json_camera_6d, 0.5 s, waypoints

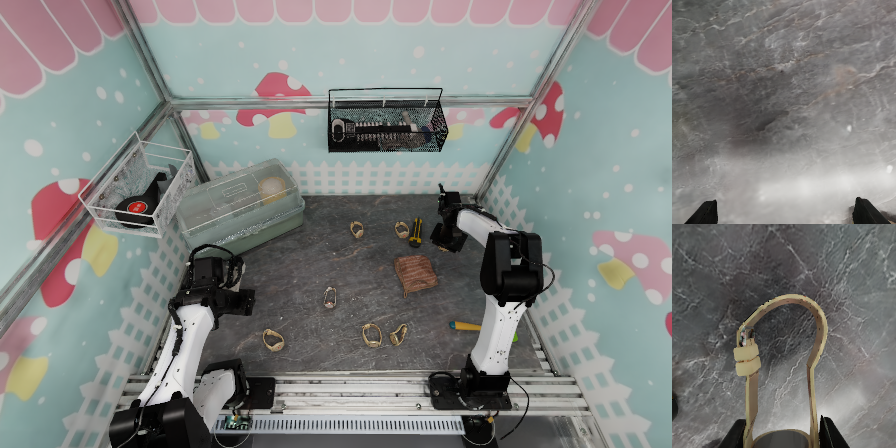R 385 78 983, 18 44 88, 83 41 -38, 34. L -279 221 803, 4 25 97, 100 7 -6, 71. Camera 861, 0 -64 -77
{"right": {"position": [0.385, 0.078, 0.983], "rotation": [0.531, -0.797, 0.286, 0.827, 0.415, -0.380], "gripper": 0.034}, "left": {"position": [-0.279, 0.221, 0.803], "rotation": [0.087, -0.964, 0.250, 0.996, 0.074, -0.059], "gripper": 0.071}}

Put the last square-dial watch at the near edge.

{"right": {"position": [0.382, 0.065, 0.974], "rotation": [0.535, -0.806, 0.253, 0.824, 0.433, -0.365], "gripper": 0.024}, "left": {"position": [-0.279, 0.221, 0.803], "rotation": [0.086, -0.965, 0.249, 0.995, 0.074, -0.060], "gripper": 0.072}}
